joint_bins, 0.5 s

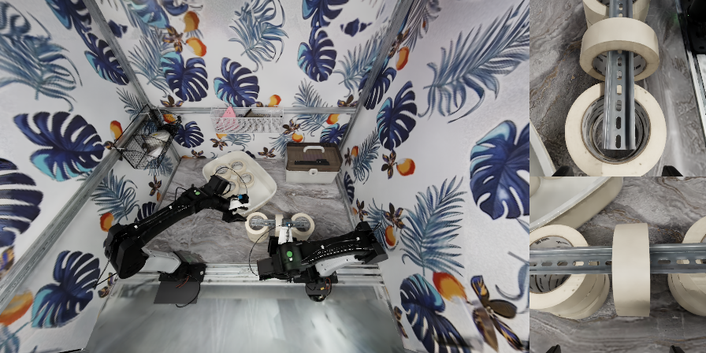R joints 100 65 56 -85 49 106, 101 -137 191, 74 9 -67, -1 -99 -14, 61. L joints -38 79 64 -43 37 41, 203 18 199, -2 -75 -67, -100 1 2, 52. Camera -152 -79 891, 64 1 -77, 1 -100 0

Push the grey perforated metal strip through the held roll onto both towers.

144 122 117 127 146 159 170 128 128 128 127 127 129 143
